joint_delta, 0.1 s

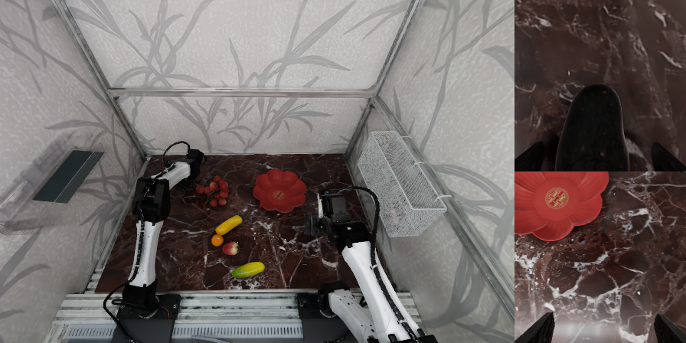R joints 8 51 47 -52 5 7, 236 -287 178, 56 -1 -83, -1 -100 0, 85. L joints -9 142 113 -43 -34 -71, 545 308 25, 34 51 -79, 90 -42 12, 89. Camera -128 -59 888, 65 -1 -76, 0 -100 1

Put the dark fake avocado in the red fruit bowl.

R500500500500500500499 L498498487517478513499
